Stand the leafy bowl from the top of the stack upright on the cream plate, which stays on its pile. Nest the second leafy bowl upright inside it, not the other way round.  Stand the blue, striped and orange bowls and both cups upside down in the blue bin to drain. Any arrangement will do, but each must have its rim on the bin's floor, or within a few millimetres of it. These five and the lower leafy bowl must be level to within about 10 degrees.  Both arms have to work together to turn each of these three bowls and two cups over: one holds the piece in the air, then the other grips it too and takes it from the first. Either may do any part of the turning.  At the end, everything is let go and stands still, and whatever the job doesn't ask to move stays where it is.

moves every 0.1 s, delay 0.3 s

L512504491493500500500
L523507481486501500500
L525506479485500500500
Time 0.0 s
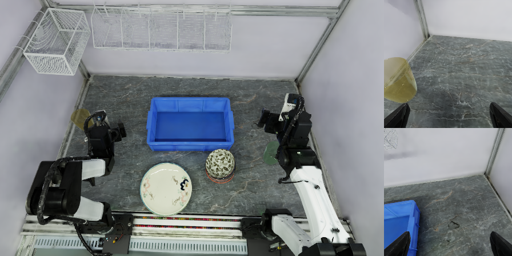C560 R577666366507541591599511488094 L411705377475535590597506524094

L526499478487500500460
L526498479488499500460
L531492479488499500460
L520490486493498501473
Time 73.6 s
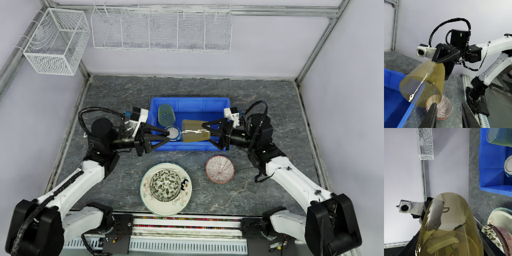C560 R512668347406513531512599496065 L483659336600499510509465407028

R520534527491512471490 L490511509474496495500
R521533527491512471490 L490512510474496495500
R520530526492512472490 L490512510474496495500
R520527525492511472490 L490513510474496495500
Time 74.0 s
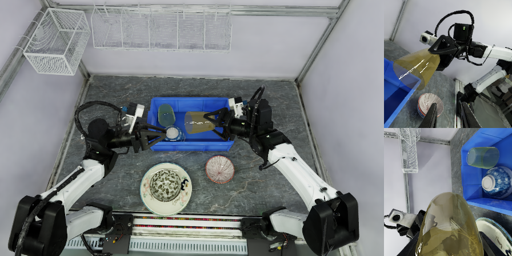C560 R515668357416536541536593492065 L480660339599497513509443418028

R519526523492511472490 L490513510474496495500
R518526522492511472490 L490513510474496494500
R518526521492511472490 L490513510473496494500
R520526521492511472490 L490513510473496494500
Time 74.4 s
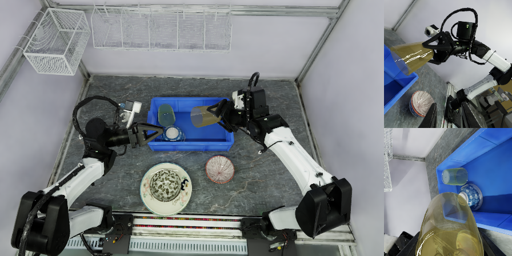C560 R521672367434558548556580481065 L477660343598496517509426433028

R521525521491511472490 L490512510474496494500
R521524520491511472490 L490512510474496495500
R521524519491511472490 L490512511474496495500
R522524517491511472490 L490511511474495495500
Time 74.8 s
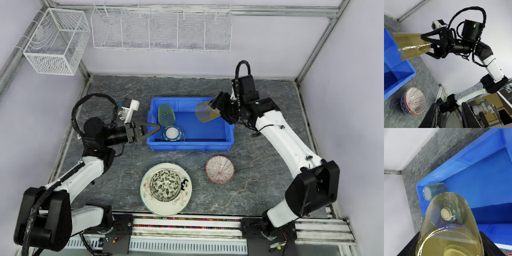C560 R523675376456574551572563471065 L474662346598496521507412453028

R523525516490511471490 L490511512473495494500
R524524514490511472490 L490510513474495494500
R522521506491509478490 L492508511479496496500
R517519502492507483490 L493506510484496497500
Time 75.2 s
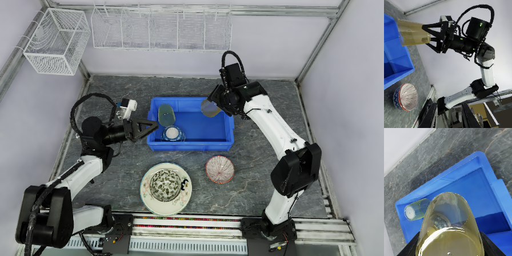C560 R526677384477583551580546462065 L472663349597497525505405470028

R513515500493506488490 L495503508489497498500
R507512504496505491490 L495504508491497499500
R505514503496504492490 L495504508492497499500
R505515502495504493490 L495504507493497499500
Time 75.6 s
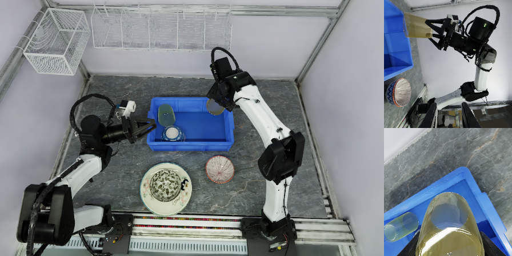C560 R530681390498588547585526454065 L470664351596498528501401490028

R504514503495503494490 L496504507493497499500
R504514504496503494490 L496504506493497499500
R504514502496503494490 L496504507494497499500
R505514500495503495490 L496504506495497500500
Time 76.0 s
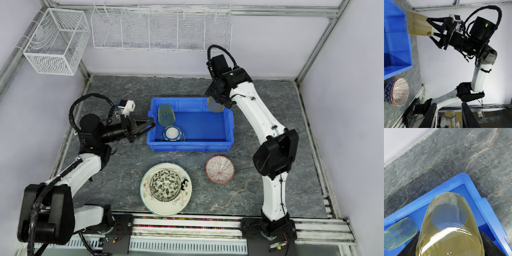C560 R529680393503588548585523452065 L469664352596499529501400494028

R505514497495503495490 L497504506496498500500
R506514496495503496490 L497504505496498500500
R506514495495503496490 L498504505497498500500
R506514495496502496490 L498504504497498500500
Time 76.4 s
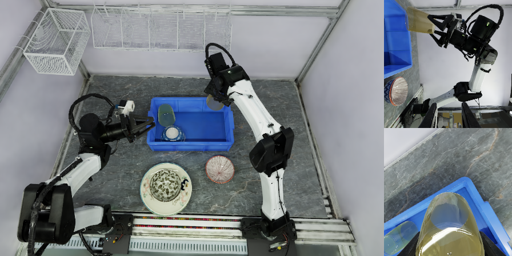C560 R529680395505587548585522452065 L468664353596499529500400497028

R505513496496502496490 L498504504497498500500
R505513496496502497490 L498502503
R504513496496502497490 L499501503
R502509497497501498490 L499500502
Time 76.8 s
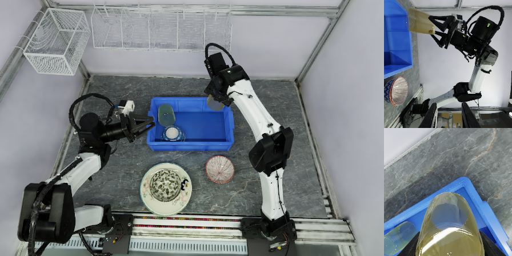C560 R529681395506588548585521451065 L468665353595500530500400498028

R502505498
R501503498
R500502499
hold
